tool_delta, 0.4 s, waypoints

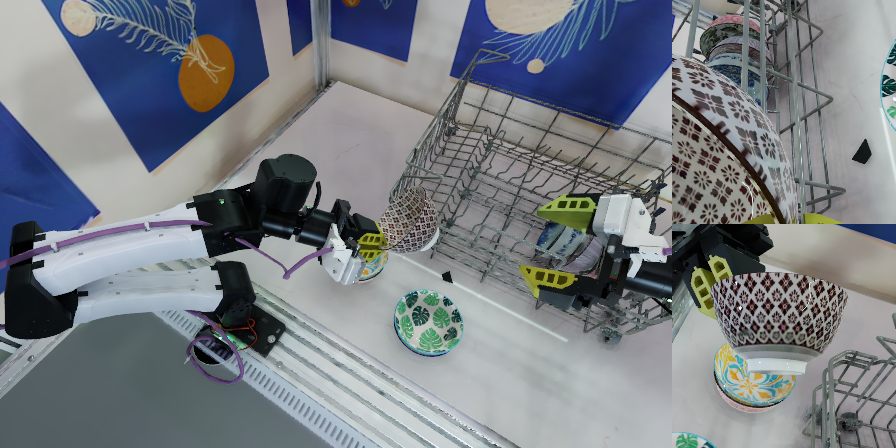R 248 386 243, -81 29 50, 43 -28 86, 75. L 68 499 309, 93 36 -6, -34 80 -50, 5. Camera 707, -1 82 58, 100 1 0

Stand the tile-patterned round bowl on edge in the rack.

R500500500500500500499 L522474499512510506495
